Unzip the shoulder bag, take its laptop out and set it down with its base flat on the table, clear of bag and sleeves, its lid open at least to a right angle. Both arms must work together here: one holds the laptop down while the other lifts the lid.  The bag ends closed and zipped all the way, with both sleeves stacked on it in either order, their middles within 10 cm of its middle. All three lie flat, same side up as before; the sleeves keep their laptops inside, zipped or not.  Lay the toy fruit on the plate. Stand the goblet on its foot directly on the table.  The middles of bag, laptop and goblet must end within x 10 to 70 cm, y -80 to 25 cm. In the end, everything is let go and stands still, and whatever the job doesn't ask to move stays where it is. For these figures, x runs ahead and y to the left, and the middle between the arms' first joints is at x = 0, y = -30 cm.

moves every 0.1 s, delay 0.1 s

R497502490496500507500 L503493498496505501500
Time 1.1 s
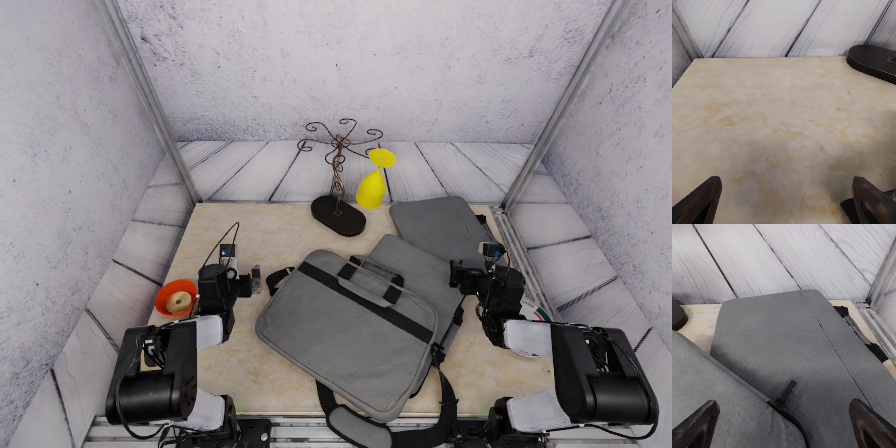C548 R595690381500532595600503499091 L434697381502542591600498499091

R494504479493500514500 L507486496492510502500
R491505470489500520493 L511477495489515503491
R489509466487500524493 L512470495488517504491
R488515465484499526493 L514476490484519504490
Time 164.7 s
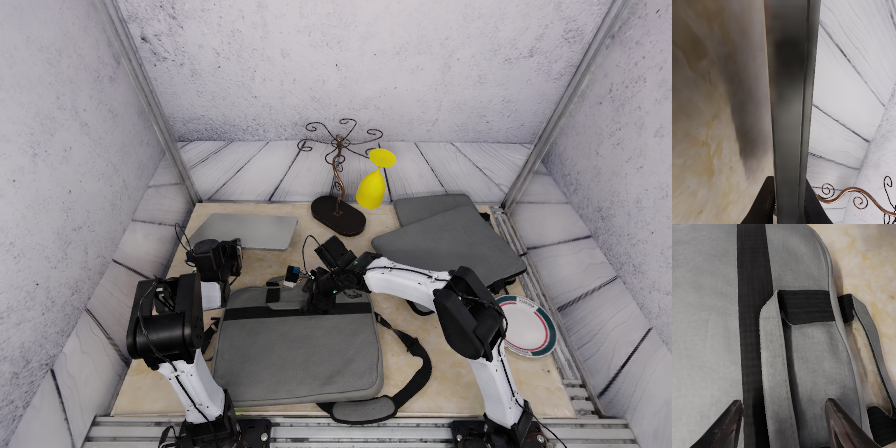C548 R478704359434575502504501600056 L429696403507537593499407537013

R490510499 L500495501
R494507499 L500495502
R496505498500500500460 L500494502
R497504497500500500460 L499495502
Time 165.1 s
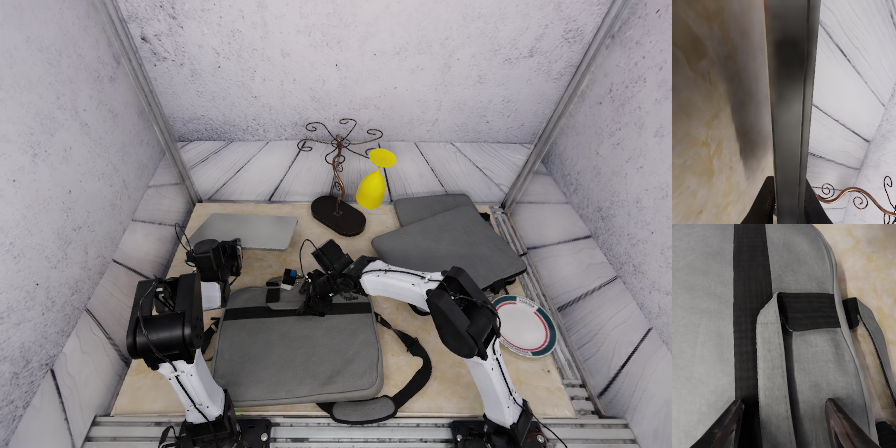C548 R476706360433574503504500600048 L429696403507537593499407537013

R497504496499500500473 L499495502
R497504497499500500491 L499494502
R498504498499501500492 L500495502
R499504500500501500492 L500495502
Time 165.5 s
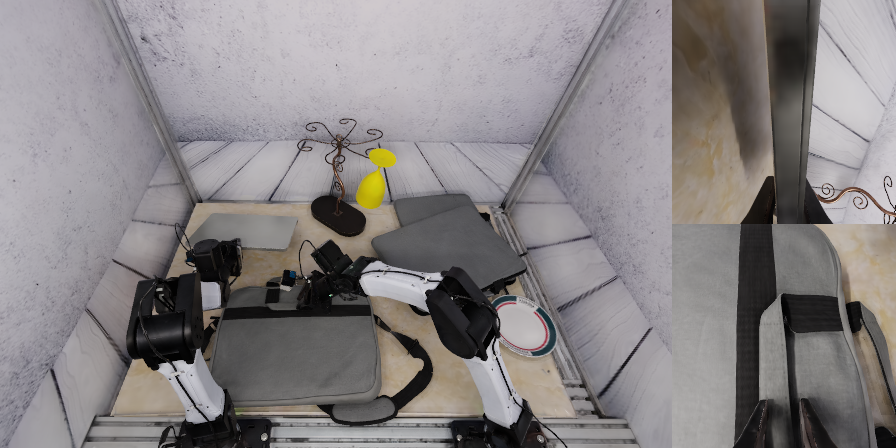C548 R476706359433574502502499600020 L429696403507537593499407537013

R500504501 L500495502
R500504501 L500494502
R507504499500504499490 L500495502
R515503497499506499490 L499494502
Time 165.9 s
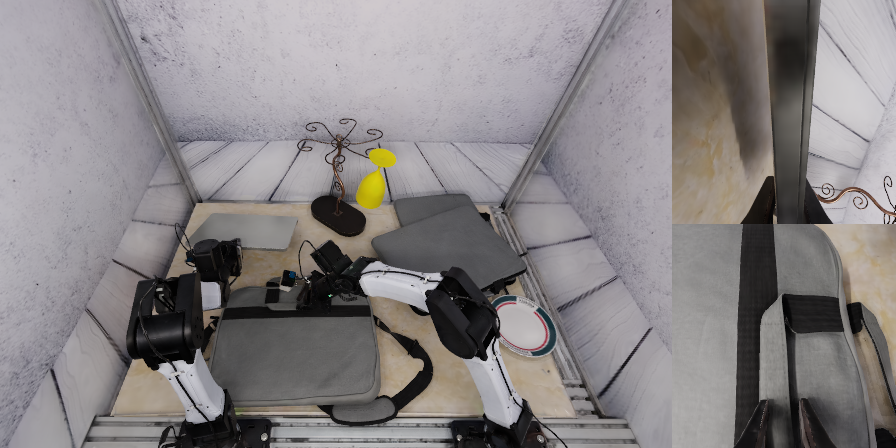C548 R475706359432573502502499600019 L429696403507537593499407537013

R521503495499508499504 L499494502
R525503495497509497500 L499495501
R526502495497508496500 L500495502
R523503497497506495500 L500494502
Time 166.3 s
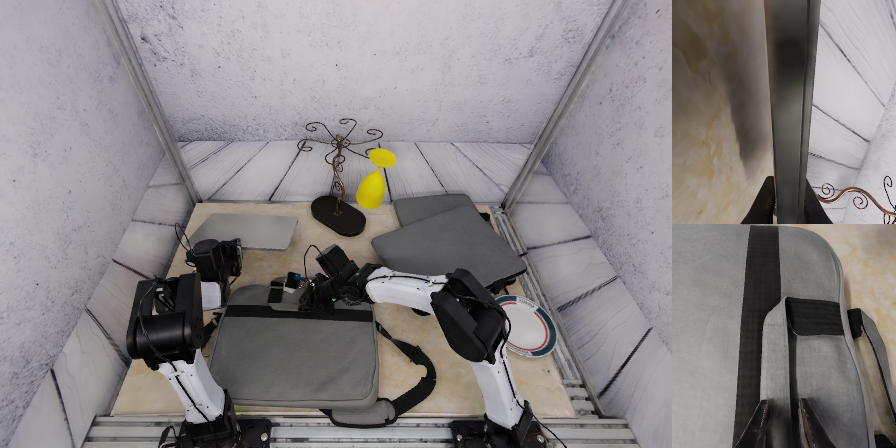C548 R477706358430571506507498600019 L429696403507537593499407537013

R523503495497505494500 L500495502
R523502495497504494500 L500494502
R525502493497504494500 L500494502
R525502493497504494500 L500494502
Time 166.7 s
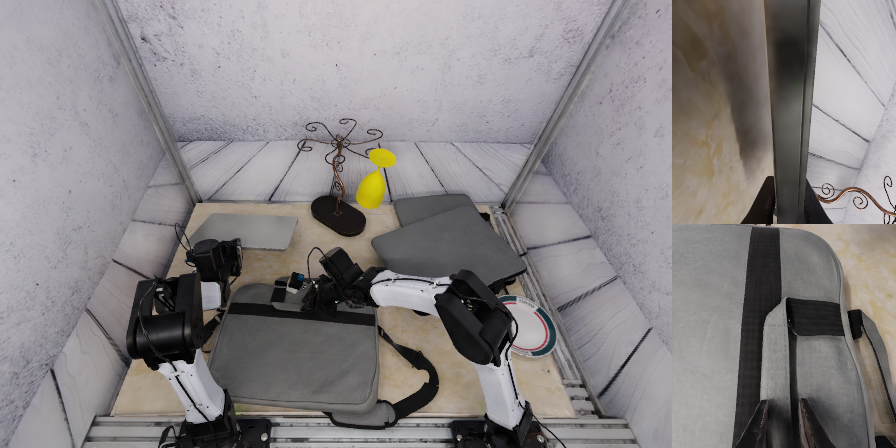C548 R479706357429570509511498599019 L429696403507537593499407537013

R526502493497504494500 L499494502
R524502494497503494500 L499494502
R521502495497501494500 L499494502
R519502495498500494500 L500494502
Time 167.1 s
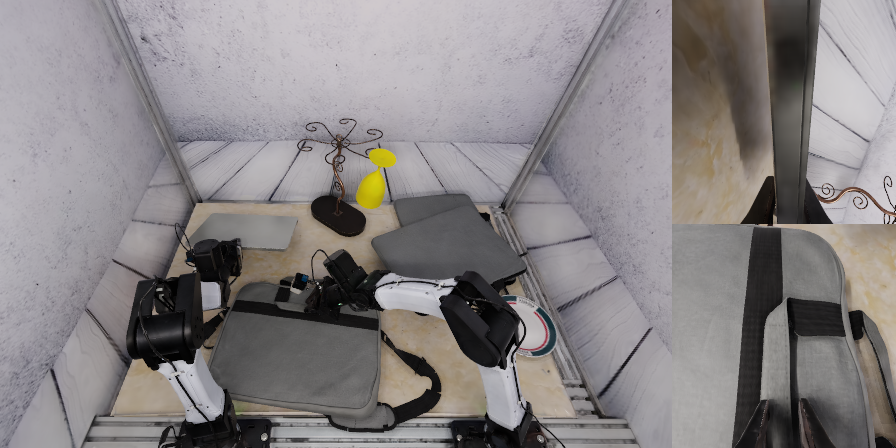C548 R481706357430570512514498599019 L429696403507537593499407537013

R519502495498500494500 L500495502
R519502495498500494500 L500495502
R518502495497500493500 L499495502
R516502495498500494500 L500494502
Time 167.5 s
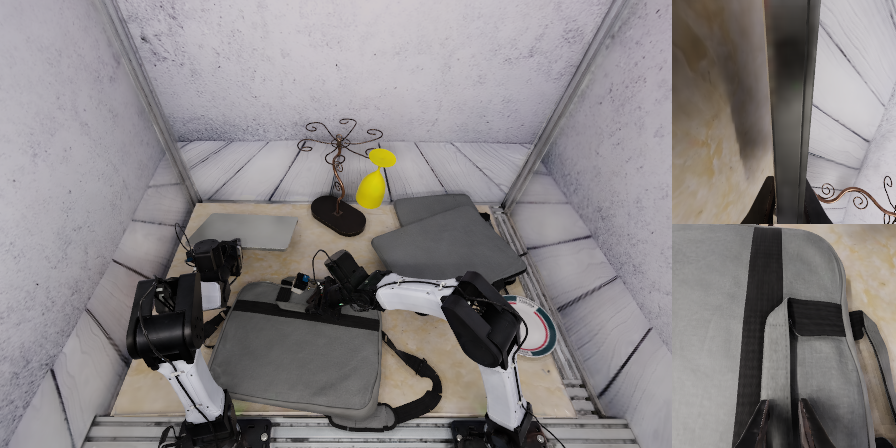C548 R483706356430571512515498599019 L429696403507537593499407537013

R512502495498499495500 L500495502
R509501495499499496500 L500494502
R505500497500498497500 L499495501
R502500497500498498490 L499495501
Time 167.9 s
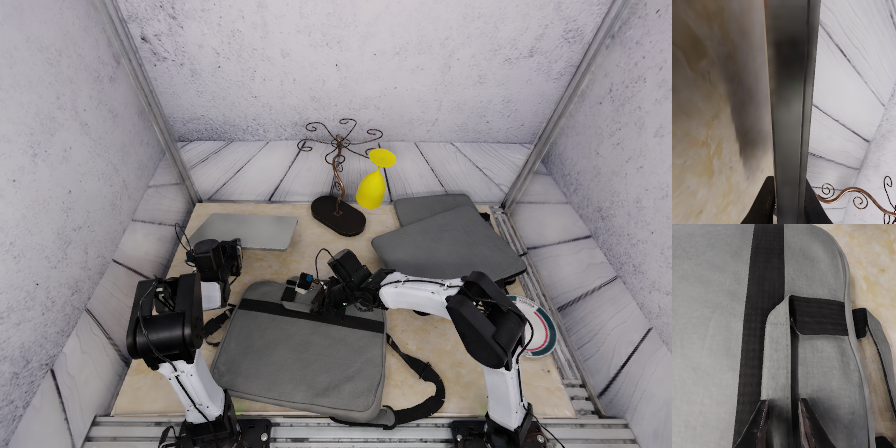C548 R486706356433573511516500599019 L429696403507537593499407537013

L500494502
R499500499500499500504 L500494502
L500494502
L500494502
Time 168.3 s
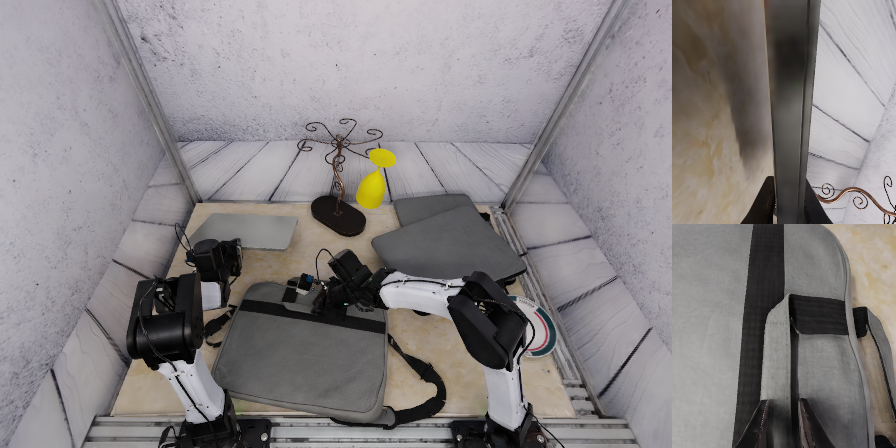C548 R486706356434574511516499599019 L429696403507537593499407537013

L500495502
L500494502
L499495501
L499495501
L500495502
L500494502
L500495502
L499495502
L500494502
L500495501
R499499500500500501536 L500500503502500500490
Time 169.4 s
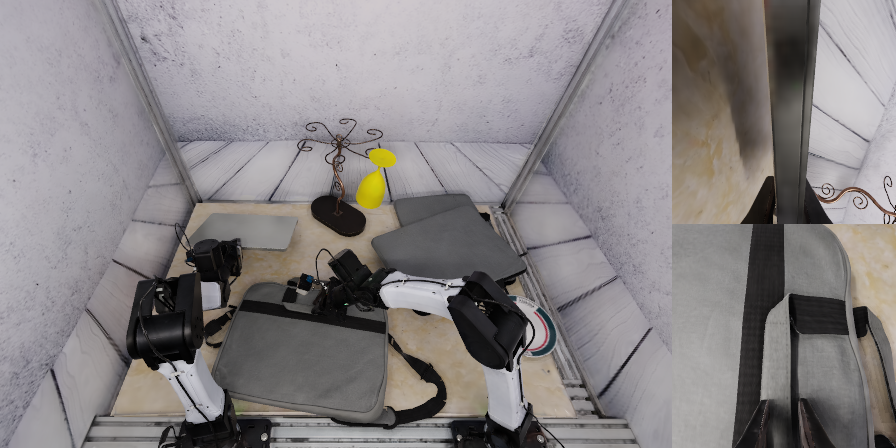C548 R486706355434574511515499599019 L429696403507537593499407537013

R499498500500500501536 L499505504501500500490
R502483501500501502523 L499510505500500500490
R506469501 L500515507499500501490
R507461502498504503500 L500520508497500501490
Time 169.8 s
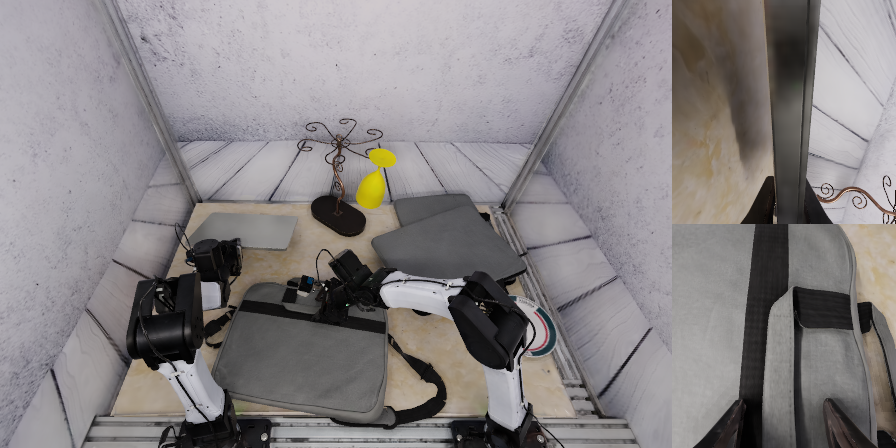C548 R488706354436576509513500599054 L429695404507536593500407536013

R504453507498507505500 L499524508496500501490
R498459514495513508495 L500528504492500501514
R495470516491518510495 L500530500489500501500
R494481517487523510492 L500533496485500501516
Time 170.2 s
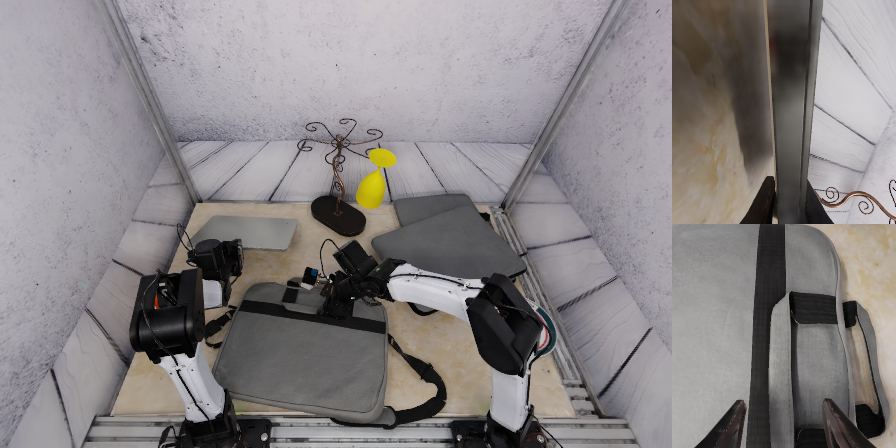C548 R491698355437577509517502598051 L429697406507536593500407536020

R493483518485525511495 L501550488478500501500
R491482520485526512493 L502565482472500500511
R490481523485527513495 L503575479468500499509
R489481521490521511493 L503572478470499499511
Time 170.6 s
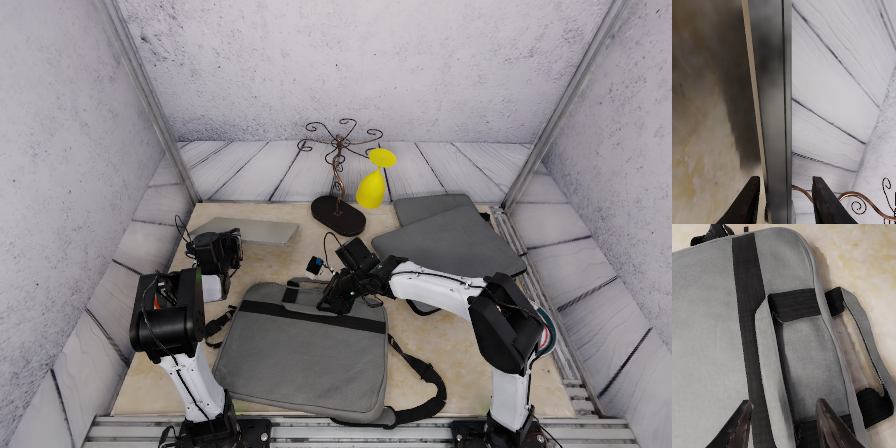C548 R492697357436576511536517592042 L428694409506535593502406535037

R488482523491522512495 L503574477470499499506
R488484519495516510500 L503572476472499499500
R489487517497513509500 L503569477474499499500
R490487520495516509500 L503571476473500499500
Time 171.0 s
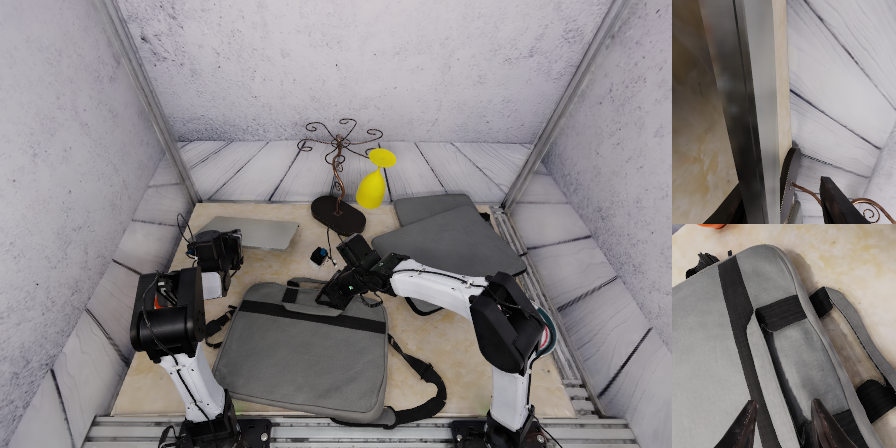C548 R492696359435575513548527583036 L428697408506541591503409541045

R490487520497514509500 L503569477474500499500
R489486524494518509500 L503568472474500498500
R490488522497515508500 L503566472475500498500
R490488524494519509500 L503567467474499498500
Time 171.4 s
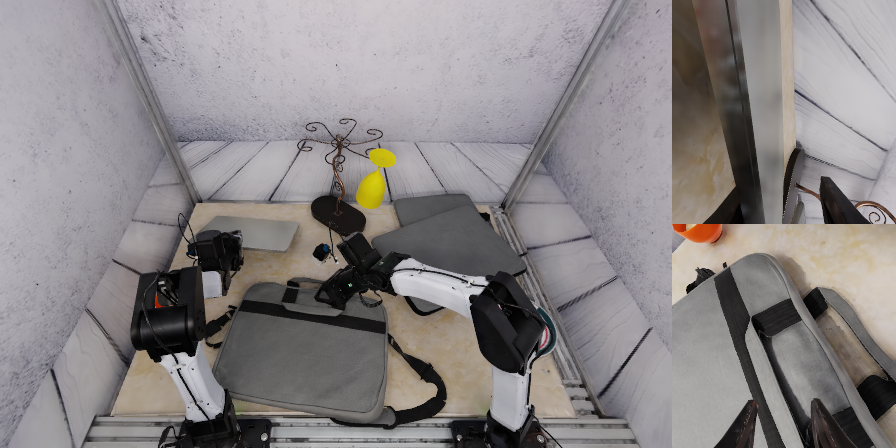C548 R491694360434574514555534577036 L428698408506543590503410543045

R491492521496516508491 L503567467475500498500
R491492520498513507491 L503566467475499498500
R491492518500510506495 L503566468475499498500
R491491518502508506500 L503566468475500498500
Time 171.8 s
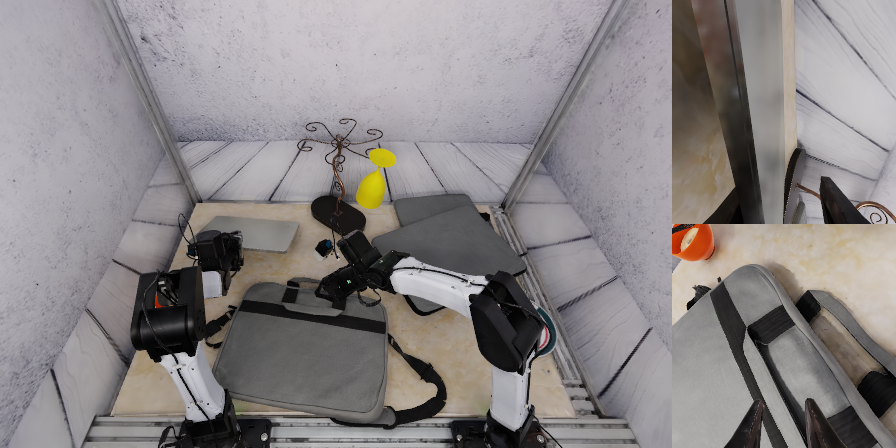C548 R491694361435574516561539569028 L428698408506544590503410544045

R491492517502507506500 L503566468475499498500
R491492516502506506500 L503566468475499498500
R491493519498512507500 L503563465476499498500
R491493520494516507500 L501555465478499498500
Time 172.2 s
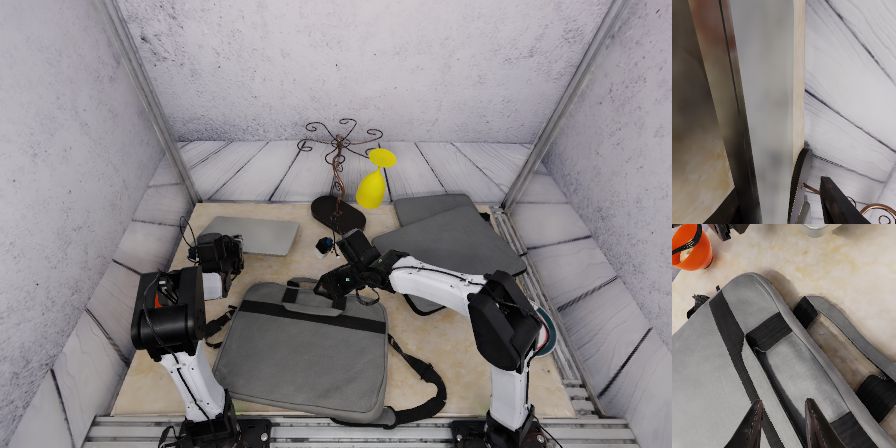C548 R490694363434573518563541566028 L428703406505548587503413548045

R490495521490520508500 L501541467482500498494
R489499521488521508500 L500528471486500499494
R487503521486522509492 L501522471486500499500
R485507522485522509492 L500516470485500499500
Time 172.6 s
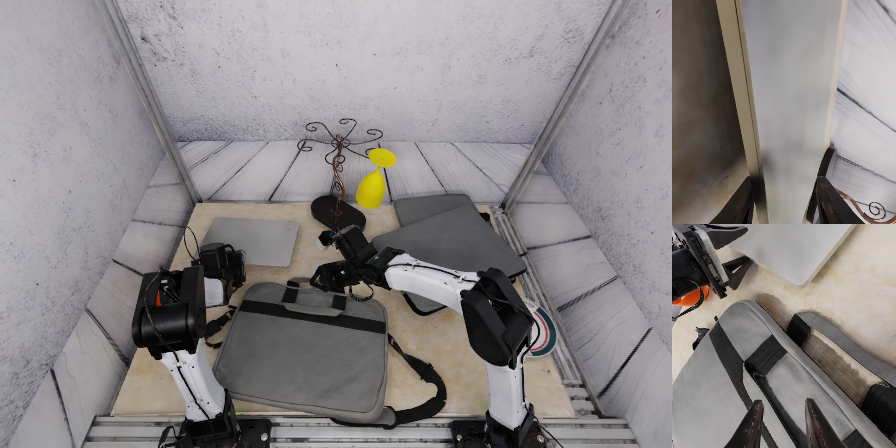C548 R487694369433571524572552547024 L429713399506558581504419558040

R483509523485522510492 L499509470484500499500
R481509524485522510500 L498504471482500499500
R480509524485522510494 L499512467475499499510
R480508524486522510495 L500524462467499498510
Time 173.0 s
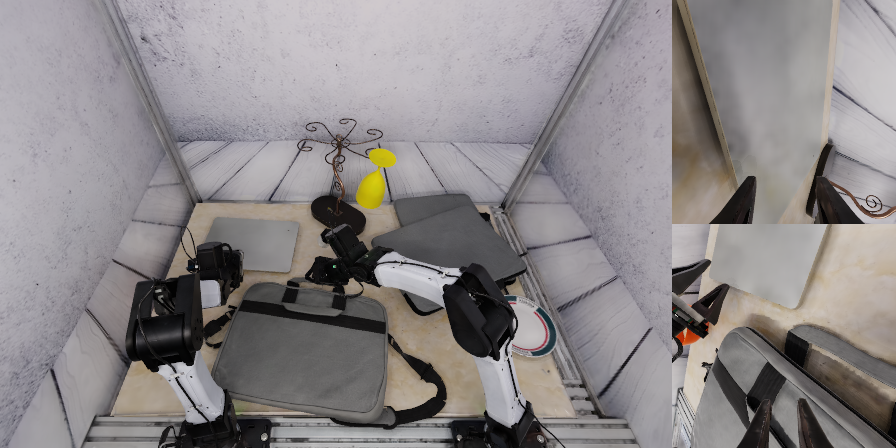C548 R482698376434570527575563522015 L429705397505558581506418558044

R479509523486522510494 L501532462468498497506
R480510522486522510500 L502535462471498497500
R481510521486521509500 L503536463475499497500
R483508518488519508500 L503534467478499497500
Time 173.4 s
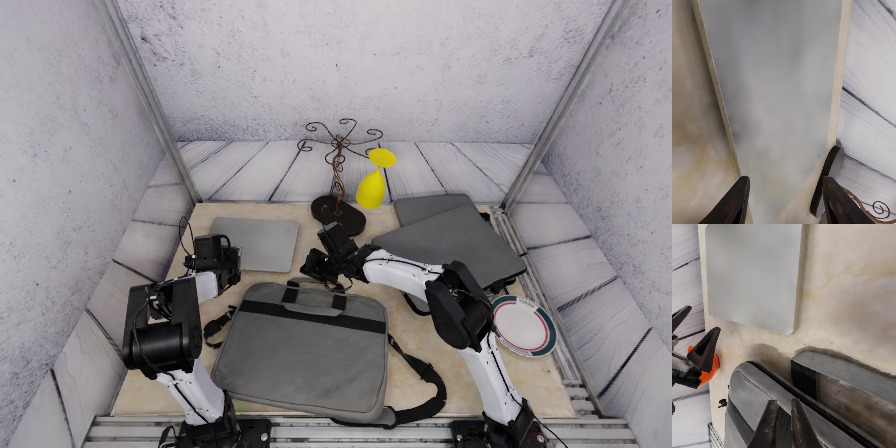C548 R477703383434569531571570496008 L428706395504567574506426567049

R486507515489516507500 L503529471481499497500
R490504508493511505500 L502526473483499497500
R491505505494508504493 L502524475484499497500
R492506503495507503493 L502522477485499497500
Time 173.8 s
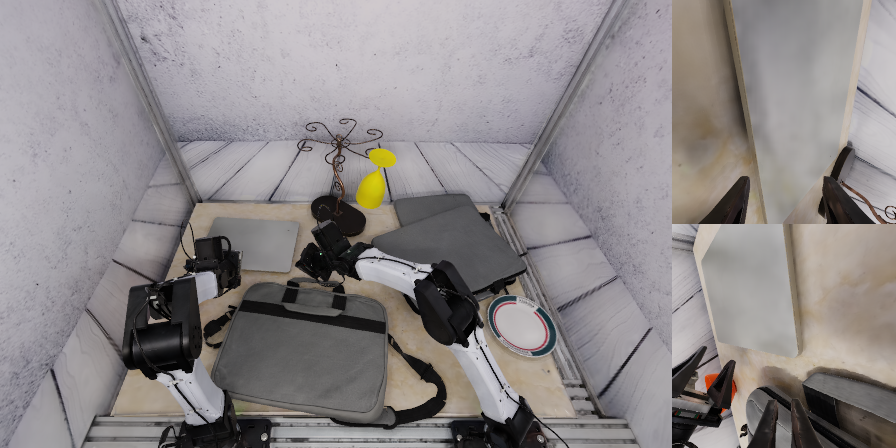C548 R474704387434567534566573481005 L428708393505570571506429570049

R491506504495507502500 L502519480487499498500
R491507504495507502500 L501517483489499498500
R491507503495506502500 L501514485491499498500
R492508502495506501500 L501511488493499498500
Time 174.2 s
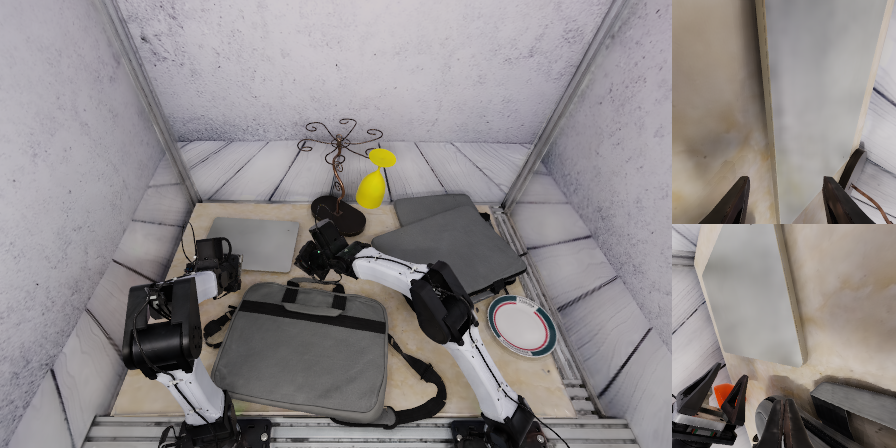C548 R472705390435567536561574473000 L429711390505575566505434575049

R493508499496504500500 L501508492495500499500
R495507497497503500500 L501505495
R496506495 L500503498
R496505494
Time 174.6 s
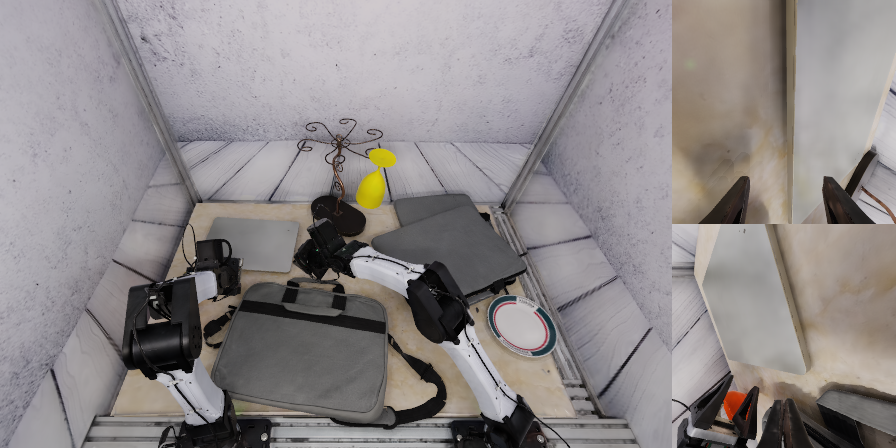C548 R471705392435567536558574467000 L429713387505578562504438578049

R496505495
R496505494
R496505495
R498504496
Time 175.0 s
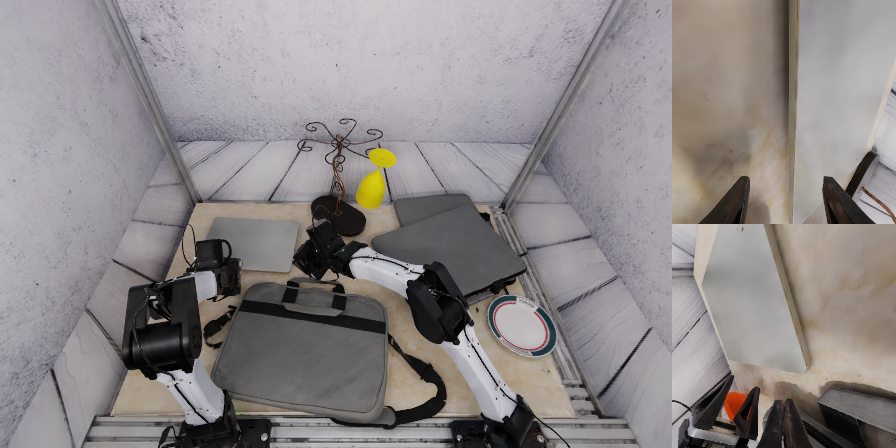C548 R471706391435567536558574467000 L429713387505578562504438578049

R500504499
R501502501
R502502501
hold
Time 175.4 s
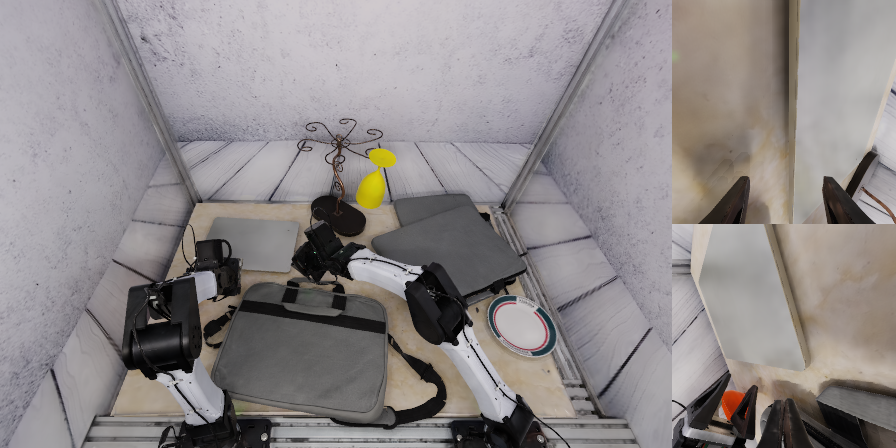C548 R470706390435567536559574467000 L429713387505578562504438578049

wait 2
L501504506
L502507511
L503511515500502500500
L504512517
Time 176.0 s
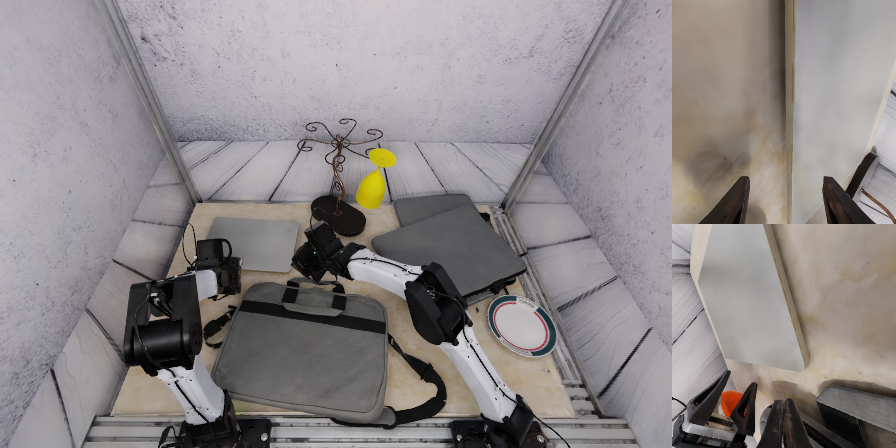C548 R470707390435567536559574467000 L428714389505578562504438578049

L505508516
L505504516
L506501516
L506502514
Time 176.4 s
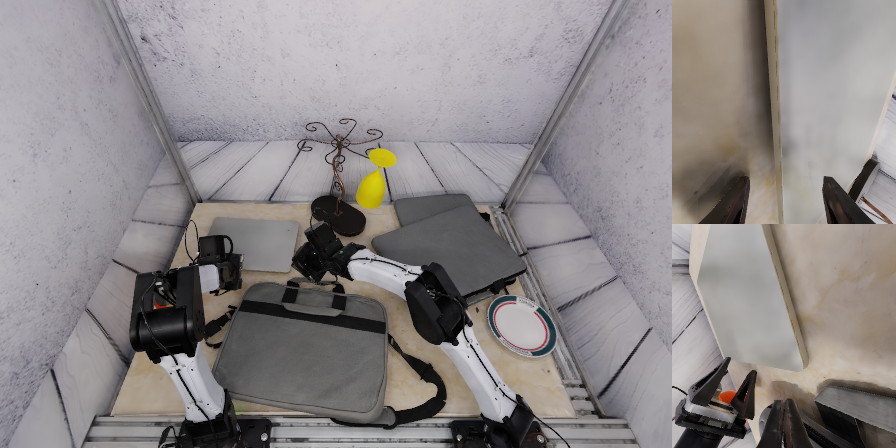C548 R470707390436568536559574467000 L428716394505578563505437578049

L506503513
L506504512
L506505511
L506506511
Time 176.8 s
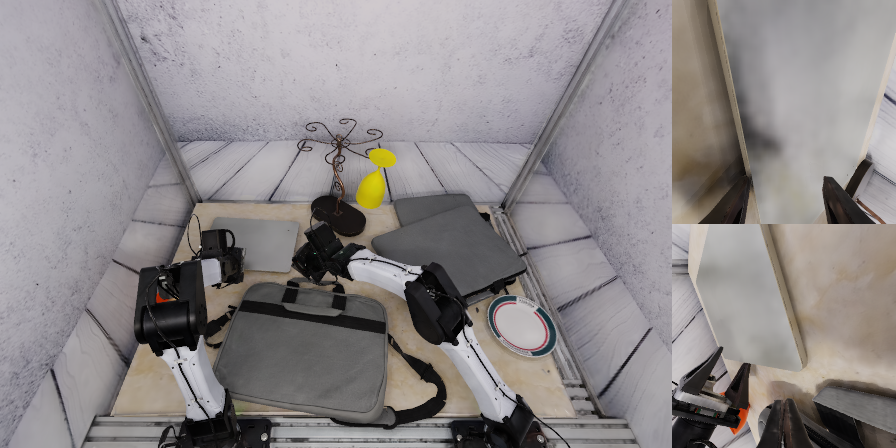C548 R470707390436568536559574467000 L428715399506577563506437577049

L506505515
L507505519
R499498500 L507504519
R499498500 L507504518504501500500
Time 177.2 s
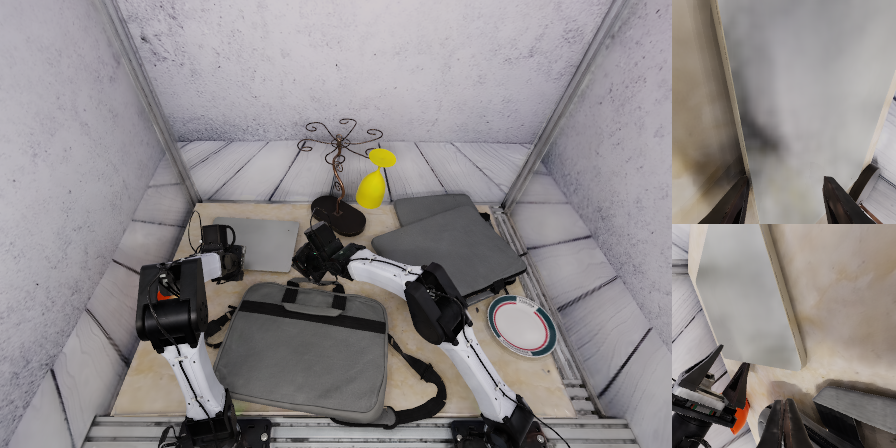C548 R470707390436568536559574467000 L428716400506580559505441580050

L507505516505501500500
L507504515505501500500
L507501516505501500500
L507499516505501500500
L507496516505501500500
